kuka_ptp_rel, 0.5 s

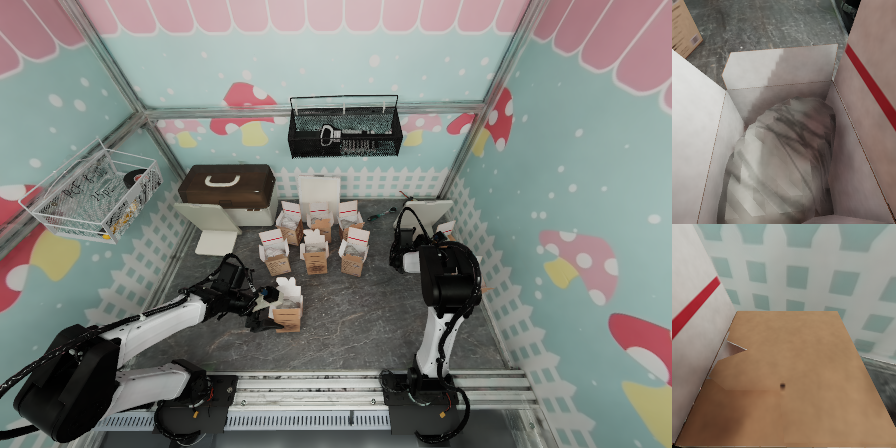R joints -1 117 55 15 64 44, 409 -456 57, 30 -90 -32, -95 -31 0, 92. L joints -22 77 32 -19 51 55, 186 92 72, -4 -82 -58, -100 1 6, 71. Camera -55 -76 795, 63 0 -77, 0 -100 0

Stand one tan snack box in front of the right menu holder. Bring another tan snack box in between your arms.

R: PTP_REL {A1 -0.01, A2 -0.04, A3 -0.03, A4 -0.14, A5 -0.07, A6 -0.08}
R: GRIP(93.6)
L: PTP_REL {A1 -0.21, A2 -0.35, A3 -0.25, A4 0.20, A5 -0.32, A6 -0.34}
L: GRIP(60.1)
